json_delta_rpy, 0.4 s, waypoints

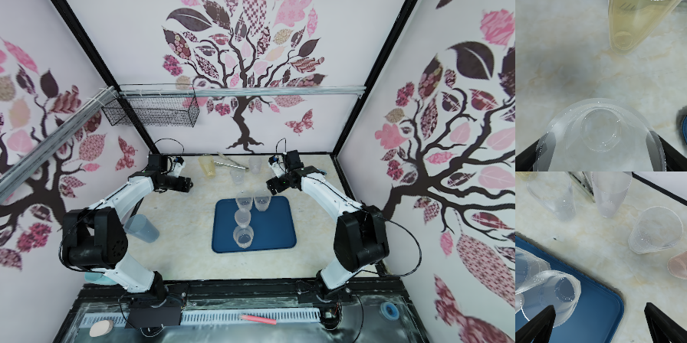R 406 -157 157, 49 31 -82, 54 -84 0, 89. L 434 293 127, 53 -14 -84, -24 -97 1, 83. Camera -61 -59 800, 64 -1 -77, -2 -100 0

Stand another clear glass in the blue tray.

{"right": {"position": {"x": 105.6, "y": -32.9, "z": -11.8}, "rotation": {"roll": -0.1, "pitch": 1.5, "yaw": -20.1}, "grip": 1.00}, "left": {"position": {"x": -67.6, "y": -159.7, "z": -8.0}, "rotation": {"roll": 0.1, "pitch": -0.7, "yaw": -26.1}, "grip": 0.65}}
